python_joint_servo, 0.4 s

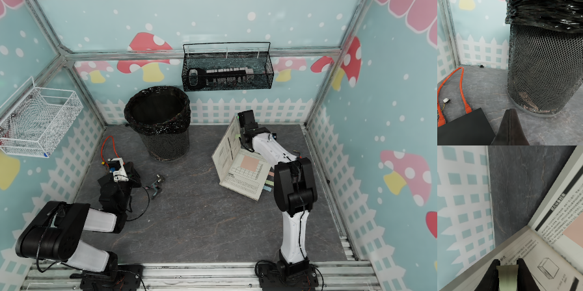R joints 16 117 95 -27 15 101, 535 -201 139, 67 -9 -74, -74 0 -67, 17. L joints -6 89 13 72 -6 -6, 374 291 143, 100 2 -7, 3 -99 10, 0. Camera -115 -62 882, 63 -1 -78, -1 -100 0
right.servo_j([0.282, 2.039, 1.655, -0.480, 0.255, 1.770])
right.gripper.move(0.017)
left.servo_j([-0.099, 1.546, 0.226, 1.253, -0.106, -0.102])
left.gripper.move(0.000)

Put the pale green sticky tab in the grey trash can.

right.servo_j([0.388, 1.926, 1.495, -0.060, 0.382, 1.505])
right.gripper.move(0.012)
